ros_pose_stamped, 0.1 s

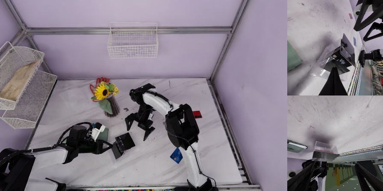R 267 -34 107, -46 31 -83, -58 -82 2, 93. L 223 104 57, 23 -80 -55, -37 -60 71, 0. Camera -115 -65 882, 63 -1 -78, -2 -100 0
right_pose: {position: {x: 0.2670, y: -0.0344, z: 0.1065}, orientation: {x: -0.911, y: 0.292, z: 0.278, w: 0.081}}
right_gripper: {position: 0.0930}
left_pose: {position: {x: 0.2225, y: 0.1042, z: 0.0565}, orientation: {x: 0.873, y: -0.116, z: 0.191, w: 0.434}}
left_gripper: {position: 0.0000}

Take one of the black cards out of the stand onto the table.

right_pose: {position: {x: 0.2662, y: -0.0287, z: 0.1046}, orientation: {x: -0.894, y: 0.344, z: 0.269, w: 0.097}}
right_gripper: {position: 0.0933}
left_pose: {position: {x: 0.2226, y: 0.1042, z: 0.0567}, orientation: {x: 0.872, y: -0.116, z: 0.192, w: 0.434}}
